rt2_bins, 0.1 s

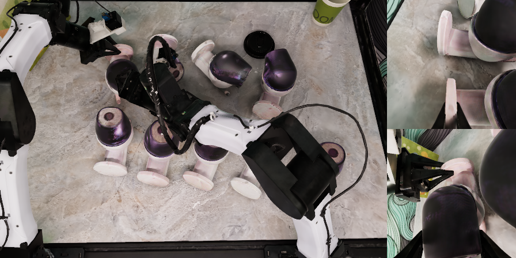R 406 108 91, 60 62 -50, 3 -65 -76, 69. L 525 159 64, 18 -68 -71, -98 -19 -7, 12. Camera -1 -21 828, 37 -3 -93, -1 -100 2

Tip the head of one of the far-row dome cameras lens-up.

0 125 125 127 117 146 129 125 128 128 128 128 128 128 255
